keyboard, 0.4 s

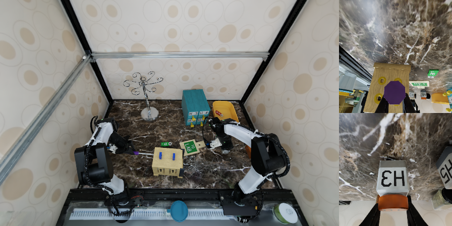R 370 806 407, 47 88 1, 0 0 100, 35. L -208 763 352, 51 85 -12, 8 9 99, 17. Camera 883, 0 76 65, 100 -1 0

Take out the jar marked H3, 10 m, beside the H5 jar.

R> x6 L> x17
